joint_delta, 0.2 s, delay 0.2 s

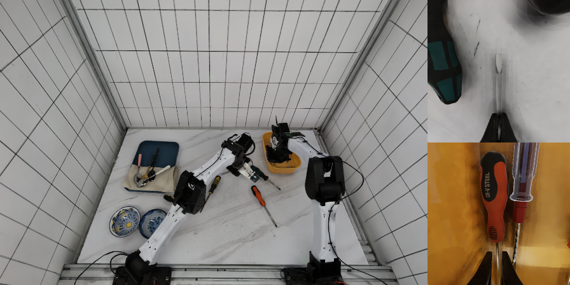R joints 5 133 107 -49 -4 9, 505 -239 27, 25 10 -96, -1 -99 -11, 11. L joints -39 158 151 -64 3 97, 452 -79 17, 20 -25 -95, -65 69 -32, 4. Camera -115 53 891, 65 0 -76, 0 -100 0

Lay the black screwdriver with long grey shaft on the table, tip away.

R501427539446501496499 L499433483492497494496
